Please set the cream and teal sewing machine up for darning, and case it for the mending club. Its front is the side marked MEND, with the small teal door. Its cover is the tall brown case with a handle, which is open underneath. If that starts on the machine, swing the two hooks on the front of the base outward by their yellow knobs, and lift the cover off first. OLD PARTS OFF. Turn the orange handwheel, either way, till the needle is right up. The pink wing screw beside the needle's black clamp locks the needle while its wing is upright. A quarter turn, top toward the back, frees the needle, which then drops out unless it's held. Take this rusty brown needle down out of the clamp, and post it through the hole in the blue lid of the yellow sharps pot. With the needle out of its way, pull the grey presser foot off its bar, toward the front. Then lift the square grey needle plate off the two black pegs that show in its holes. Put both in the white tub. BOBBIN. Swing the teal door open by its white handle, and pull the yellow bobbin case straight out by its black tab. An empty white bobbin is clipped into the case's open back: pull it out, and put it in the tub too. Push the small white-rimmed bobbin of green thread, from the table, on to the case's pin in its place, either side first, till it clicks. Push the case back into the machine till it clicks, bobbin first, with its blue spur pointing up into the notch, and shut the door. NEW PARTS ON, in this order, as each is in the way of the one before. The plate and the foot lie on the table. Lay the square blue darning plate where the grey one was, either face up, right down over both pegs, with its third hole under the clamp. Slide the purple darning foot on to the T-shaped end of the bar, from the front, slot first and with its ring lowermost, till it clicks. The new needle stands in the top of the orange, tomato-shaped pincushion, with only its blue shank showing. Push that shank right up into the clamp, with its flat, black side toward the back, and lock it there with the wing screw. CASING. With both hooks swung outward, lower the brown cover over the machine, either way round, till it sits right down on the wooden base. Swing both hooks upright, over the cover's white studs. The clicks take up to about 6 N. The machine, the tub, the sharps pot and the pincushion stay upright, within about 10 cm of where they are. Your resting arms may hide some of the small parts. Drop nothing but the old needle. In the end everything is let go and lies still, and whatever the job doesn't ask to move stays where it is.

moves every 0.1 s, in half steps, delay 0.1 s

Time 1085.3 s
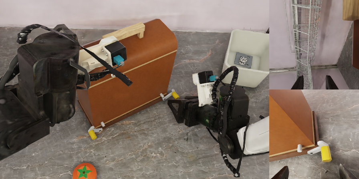C554 R539661357445544571583537542069 L468590349488516598509598485030

L475476503504494500500
L475478503504494500500
L480478502
L484478500
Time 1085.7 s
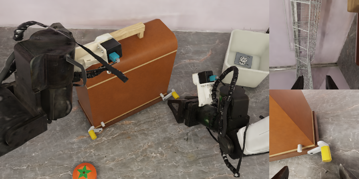C554 R539661357445544571583537542069 L466590350485516598509598485030

L488478499
L493478495
L493478495
L493478495
L493478495
L493478495
L493478495
L493478495
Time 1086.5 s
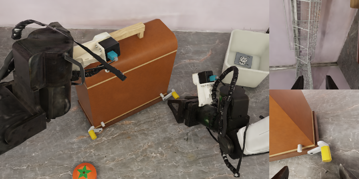C554 R539661357445544571583537542069 L465589350485516598509599485030

L492480497
L496486500
L498490502
L500494502
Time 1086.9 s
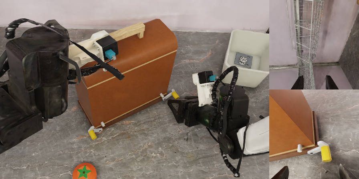C554 R539661357445544571583537542069 L464588350485515598508599486030

L500496500
hold
hold
hold
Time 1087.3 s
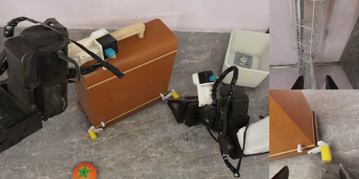C554 R539661357445544571583537542069 L464587350485514598509599487030

hold
R493504505496500500500
R488508513
R484510516
R484514514494500499500
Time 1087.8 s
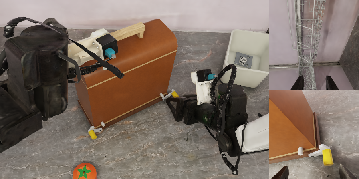C554 R538660360444543571583537543069 L464587350485514598509599487030

R489514509494500499500
R491510509
R491508509
R489506511
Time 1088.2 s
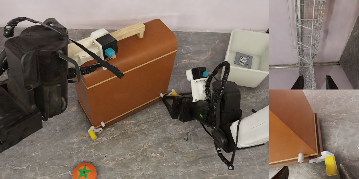C554 R535661361444544570582537543069 L464587350485514598509599487030

R491506509
R497506506
R500506500
R500506498
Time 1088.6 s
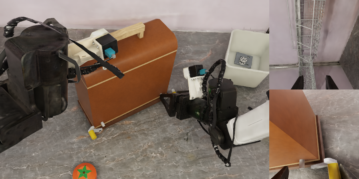C554 R534662363444545570582537543069 L464587350485514598509599487030

R500506498
R502506498
R502506498
R502504498
hold
